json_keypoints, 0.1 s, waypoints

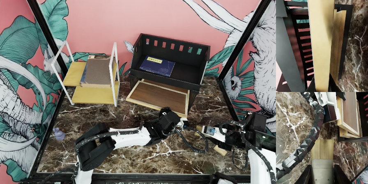R 195 -271 204, 51 44 -74, 86 -29 42, 37. L 342 -103 169, 88 -30 -36, -33 14 -93, 14. Camera -120 52 880, 63 0 -77, 1 -100 0
{"right": {"points": [134.4, -324.6, 292.4, 170.7, -263.2, 191.7, 219.9, -279.8, 215.5]}, "left": {"points": [236.2, -67.2, 211.7, 336.6, -100.8, 152.8, 347.8, -105.6, 184.4]}}

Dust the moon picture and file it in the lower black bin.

{"right": {"points": [134.7, -324.9, 292.9, 188.5, -264.4, 203.8, 202.5, -278.6, 204.9]}, "left": {"points": [286.5, -96.1, 214.4, 392.4, -130.9, 169.0, 398.0, -133.1, 188.0]}}
